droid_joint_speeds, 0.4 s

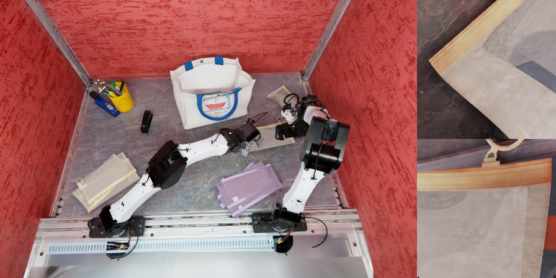R joints -19 114 74 -43 -12 -28, 371 -404 24, 17 13 -98, 19 -98 -9, 91. L joints -60 148 123 -36 -13 -22, 340 -198 14, 42 -28 -86, -55 -83 0, 2. Camera -115 -40 934, 47 -1 -88, -3 -100 -1

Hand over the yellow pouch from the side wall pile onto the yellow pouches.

[0.00, 0.00, -0.01, 0.01, 0.00, 0.00, 0.04, 0.00, 0.01, 0.02, -0.02, 0.00, -0.01, 0.97]
